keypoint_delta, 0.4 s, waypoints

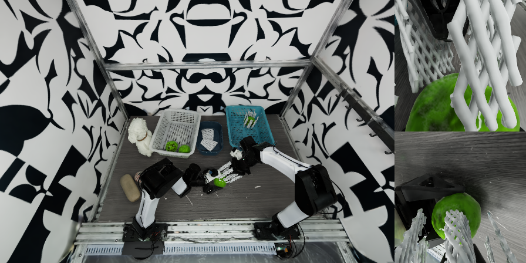R 168 813 378, -57 82 -9, 82 57 -3, 18. L 116 882 362, 93 34 13, 14 0 -99, 70. Camera 907, 0 78 63, 100 0 0

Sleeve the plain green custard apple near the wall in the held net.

R497500499499498486502502515 L500500500499500511502500490
